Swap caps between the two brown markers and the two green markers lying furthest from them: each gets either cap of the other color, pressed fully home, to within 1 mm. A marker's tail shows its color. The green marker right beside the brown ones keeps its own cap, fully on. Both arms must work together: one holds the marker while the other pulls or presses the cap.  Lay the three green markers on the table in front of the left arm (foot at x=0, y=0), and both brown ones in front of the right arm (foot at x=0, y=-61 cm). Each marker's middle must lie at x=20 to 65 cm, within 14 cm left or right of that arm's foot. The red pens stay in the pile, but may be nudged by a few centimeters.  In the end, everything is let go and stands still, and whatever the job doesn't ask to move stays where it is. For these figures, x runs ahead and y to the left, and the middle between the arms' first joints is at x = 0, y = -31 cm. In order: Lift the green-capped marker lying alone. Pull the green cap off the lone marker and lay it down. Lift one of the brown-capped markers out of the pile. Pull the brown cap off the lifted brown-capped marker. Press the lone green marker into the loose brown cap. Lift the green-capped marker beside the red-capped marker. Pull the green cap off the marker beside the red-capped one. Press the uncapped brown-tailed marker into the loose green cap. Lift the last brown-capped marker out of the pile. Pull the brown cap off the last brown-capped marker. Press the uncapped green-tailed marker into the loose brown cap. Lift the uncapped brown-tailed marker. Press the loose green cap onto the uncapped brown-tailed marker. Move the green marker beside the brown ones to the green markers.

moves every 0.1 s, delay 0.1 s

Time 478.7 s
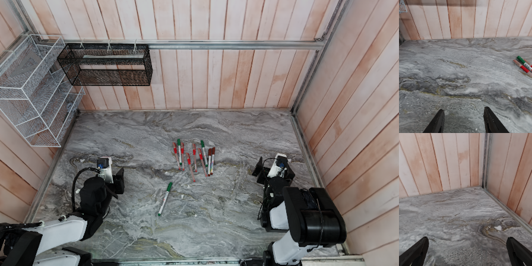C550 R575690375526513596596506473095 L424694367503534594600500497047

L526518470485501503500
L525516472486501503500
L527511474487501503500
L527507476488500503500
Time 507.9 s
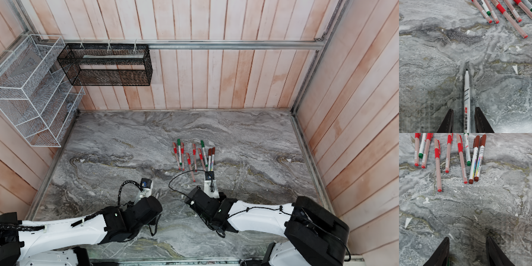C550 R514706350500572570600496504045 L457705339511572568599502483026

R499493540499502502500
R498493542499502503500
R498494540499502503500
R497494539500501503500
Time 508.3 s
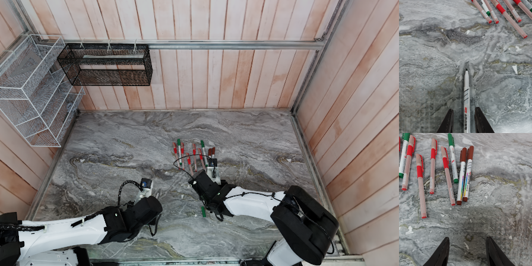C550 R516706361506572569600495497045 L457705339511572568599502483026

R497494534500501503500
R497494531
R496493527500500503500
R495493522
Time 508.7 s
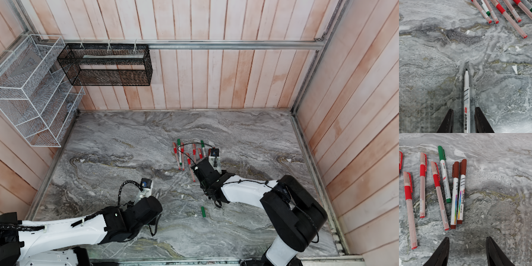C550 R518706371509572568600495492045 L457705339511572568599502483026

R494494518500499503500
R495495516
R496495515500499502500
R496495515
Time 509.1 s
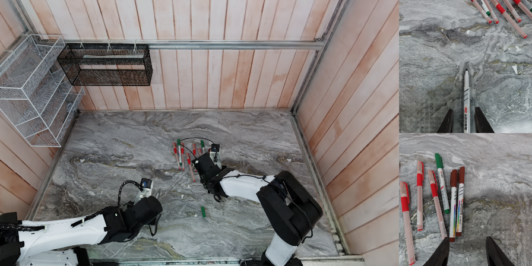C550 R519706375511572568599496489045 L457705339511572568599502483026

R496494515500499503500
R496494515
R496495513500499503500
R495495509499498502500
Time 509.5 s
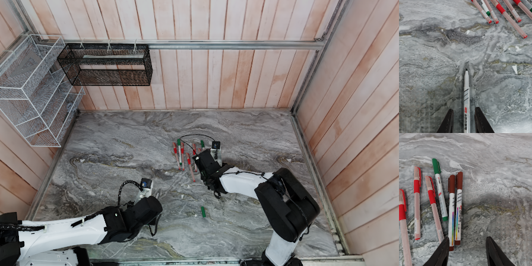C550 R520705378512572568599496487045 L457705339511572568599502483026

R494496506499497502500
R494495505499497502500
R495496505499497502500
R495496505499497502500
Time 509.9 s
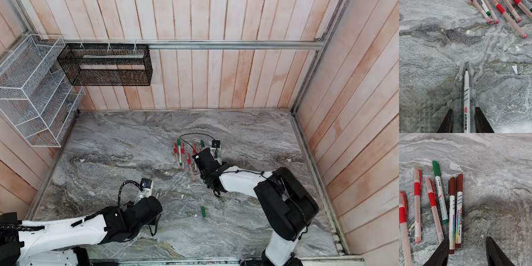C550 R519705379512572568599496487045 L457705339511572568599502483026

R496497504499498502500
R497499502
R499501500
hold
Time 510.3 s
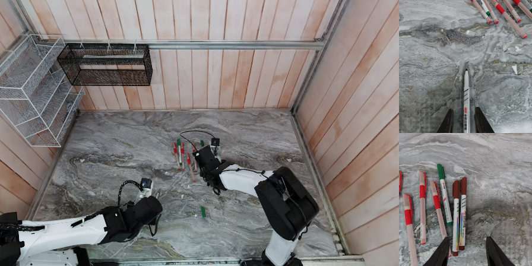C550 R518704380509573568599498489045 L457705339511572568599502483026

hold
hold
hold
R501505510501500500470
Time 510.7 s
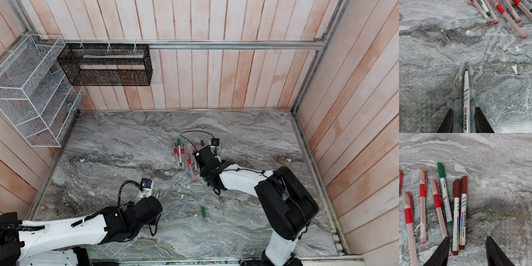C550 R518704380509573568599498490045 L457705339511572568599502483026

R501510519501501500470
R500509520501501500484
R497506520
R495502518504499502500
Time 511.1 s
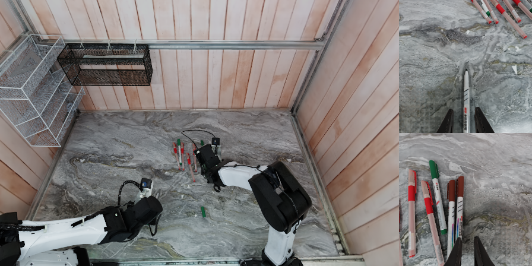C550 R520709384511574566599495488016 L457705339511572568599502483026

R495502518504499502500
R496503515503500502500
R496501513503500502500
R496500510503500502500
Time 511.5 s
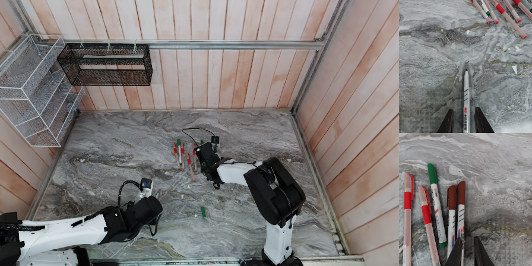C550 R519711388511574566599496488016 L457705339511572568599502483026

R496502507503500502500
R497504505503499502500
R497506505502499502500
R498504503
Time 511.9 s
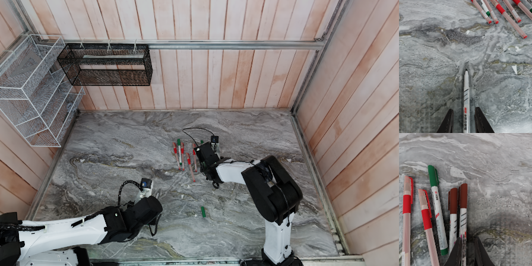C550 R519712389510573567599497489016 L457705339511572568599502483026

R499504501
R499502500
hold
R500502500
